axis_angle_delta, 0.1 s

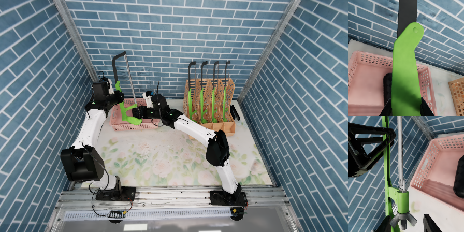R 373 223 259, 36 86 -37, 54 -51 -66, 40. L 457 333 293, 86 -10 -50, 14 -90 41, 28. Camera -148 34 882, 63 -2 -78, 3 -100 5

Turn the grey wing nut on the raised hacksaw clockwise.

right position: 0.0 0.0 0.6; rotation: 0.89 0.00 -0.45 0.4; gripper: 4.0
left gripper: 0.0
